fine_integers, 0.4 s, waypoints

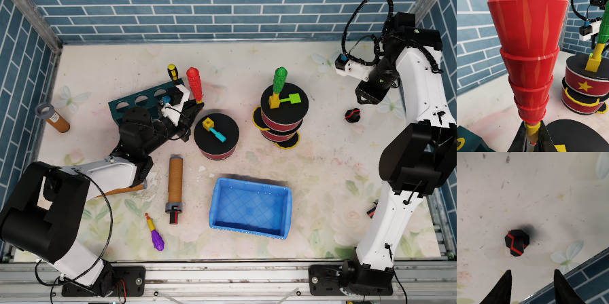R 471 -382 110, 14 -2 -99, 81 -58 12, 43. L 421 71 150, 69 -70 -16, -71 -70 0, 14. Camera 10 -12 845, 37 1 -93, 0 -100 -1
47124,-38184,11003,27156,13976,1699,4318,42137,7071,14991,19110,-7978,16314,1376

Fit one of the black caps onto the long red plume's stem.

45622,-37876,8899,27617,14746,136,4386,42146,7081,14990,19111,-7977,16314,1244
